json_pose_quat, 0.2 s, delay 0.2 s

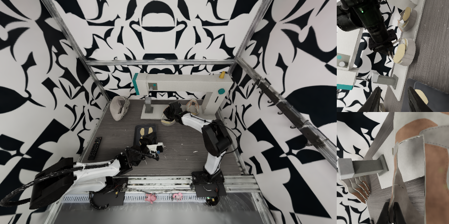R 451 -59 135, 63 44 -64, -38 -54 -75, 5. L 237 29 169, 84 -53 -16, -32 -23 -92, 38. Camera -71 -41 802, 62 -5 -78, -7 -100 1
{"right": {"position": [0.451, -0.059, 0.135], "rotation": [0.351, -0.845, 0.324, -0.240], "gripper": 0.005}, "left": {"position": [0.237, 0.029, 0.169], "rotation": [0.202, -0.487, 0.587, -0.615], "gripper": 0.038}}

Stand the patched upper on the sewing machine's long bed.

{"right": {"position": [0.523, -0.040, 0.128], "rotation": [0.336, -0.846, 0.300, -0.285], "gripper": 0.000}, "left": {"position": [0.278, 0.066, 0.174], "rotation": [0.171, -0.581, 0.493, -0.625], "gripper": 0.033}}
